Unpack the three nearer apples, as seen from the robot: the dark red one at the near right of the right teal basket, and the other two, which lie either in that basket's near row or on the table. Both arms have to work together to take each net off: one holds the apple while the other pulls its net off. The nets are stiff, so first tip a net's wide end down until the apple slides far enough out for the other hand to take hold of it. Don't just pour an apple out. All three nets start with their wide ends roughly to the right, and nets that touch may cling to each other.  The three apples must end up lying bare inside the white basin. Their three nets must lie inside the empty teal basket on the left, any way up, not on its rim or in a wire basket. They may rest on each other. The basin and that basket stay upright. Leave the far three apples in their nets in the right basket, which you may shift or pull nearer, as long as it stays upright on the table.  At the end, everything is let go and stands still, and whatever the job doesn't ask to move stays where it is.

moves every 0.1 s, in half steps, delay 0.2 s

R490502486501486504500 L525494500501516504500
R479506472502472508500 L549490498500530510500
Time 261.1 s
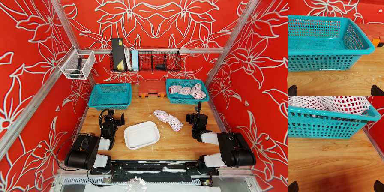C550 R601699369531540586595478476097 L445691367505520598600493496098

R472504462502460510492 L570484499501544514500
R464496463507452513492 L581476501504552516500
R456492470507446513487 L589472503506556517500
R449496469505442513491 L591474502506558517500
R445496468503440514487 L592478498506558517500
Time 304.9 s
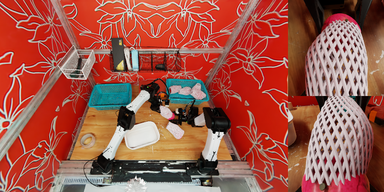C550 R550710370406521527528502596066 L532698378553584487469505405056

R500500500500500500492
R500500500500500500495
R500500500500500500495
R500500500500500500506
hold
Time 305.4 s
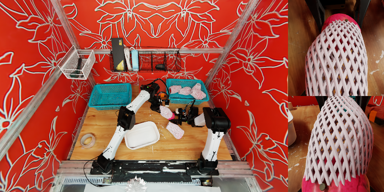C550 R550710370406521527528502596064 L532698378553584487469505405056

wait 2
L483490504
L467482510
L451468512
L440456517
L434440518503496497500
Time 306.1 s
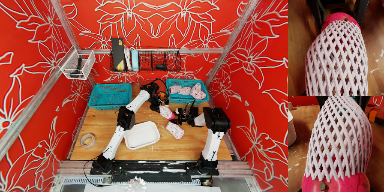C550 R550710370406521528528502596064 L529698379553584486469504405056

L432430515505496497500
L450444504
L444456499503488495500
L436470497502480493500
R477484497498500492500 L424472502505468488500
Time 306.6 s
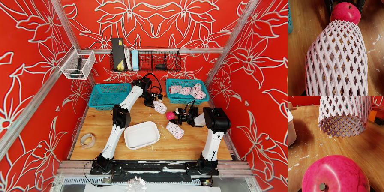C550 R550710370406521528528502596064 L516688382555583490474505404056

R454466497497500486500 L421458530516458482500
R456466498497500486500 L447464536519466483500
R451454504498502484500 L460468537517470486500
R451450512496506483500 L464478531515472486500
R442440514497506478500 L455484519509470487500
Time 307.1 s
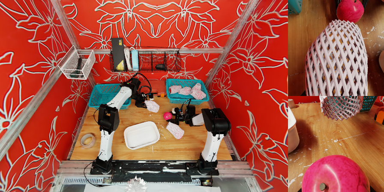C550 R542707369408529525526502596064 L501683383561579505495510401056

R431432511497506478500 L447476519511466485500
R433436510494508477500 L441466527513464485500
R436444507492510475500 L443466526513464485500
R463462507493510481500 L464474523512474489500
R463464499493512481500 L465480519510474489500
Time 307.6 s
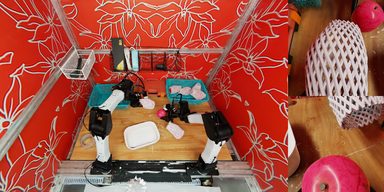C550 R527698369412541523526500597064 L491680384563575519513513402056

R454462491493512479500 L459482518509472487500
R437450487495512479500 L446480515509468487500
R428440476497510480500 L437472521511464487500
R438444472497514480500 L440470523511464487500
R444452466497518478500 L441474521511466487500
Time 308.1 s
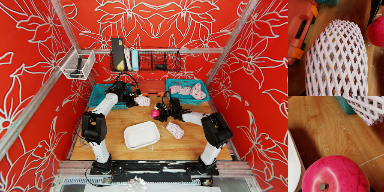C550 R514695365419554522528502596064 L482677385564570532531515406056

R447458461497518478500 L441478519509464487500
R449458459497520480500 L440482517509464487500
R451458458498520482500 L441480519509464487500
R472460478500518490500 L457484519510474491500
R472460478502518489500 L455486519510472491500
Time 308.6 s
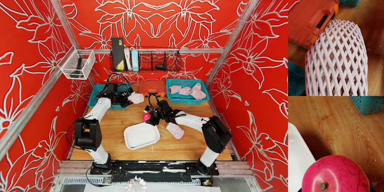C550 R501693354430568522532503595064 L471674385561564547551515415056

R466462471499518488500 L448488517508470492500
R451458460501516485500 L435490514508464492500
R460462471500512492500 L448486517509470494500
R466482471498514490500 L448488517509470496500
R470502468494518485500 L443492518509468496500
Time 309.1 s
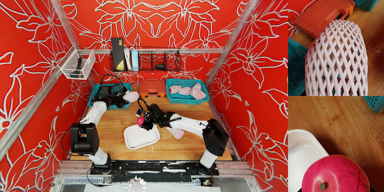C550 R490688344437574523536501593064 L462672386556559557564512424056

R457506457493518481500 L428496516509462494500
R463496466497512488500 L442494514508468498500
R466502471497514488500 L436490516510464498500
R471512472497516486500 L426490516511460495500
R470514478497516488500 L425496514509460496500
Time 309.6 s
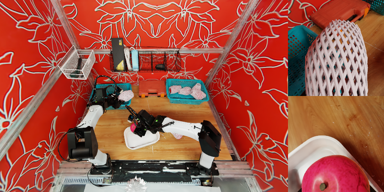C550 R482692334447582523541501591064 L453671386549556567577510436056

R473530476498510492500 L411496516509454496500
R482542486501510494500 L407494516511452495500
R490530502501510498500 L421492513509458496500
R492538508504508501500 L415492513511456495500
R494542510505506505500 L410494512511452495500
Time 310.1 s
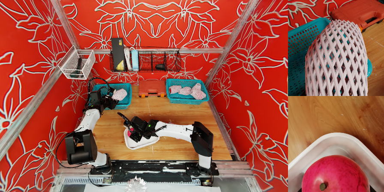C550 R478700328454586522544501590064 L440672386536553577589506454056

R495532512505504505500 L422496511510458498500
R490526511503504505500 L414496511510456498500
R486516512506502507500 L406496511512452497500
R488506511506502509500 L417496508510458498500
R492508510505502505500 L411500507510454498500
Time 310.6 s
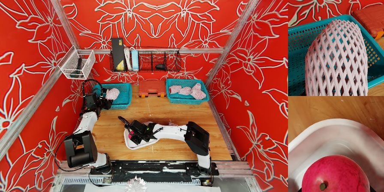C550 R479708328455587523546500589064 L428673387521550584597502474056

R492508508503502505500 L405498507512452497500
R492502508503502505500 L417500506510458500500
R494502508 L414508511508458498500
R496504507 L416514518504458499500
R496502507 L421530538494464499500
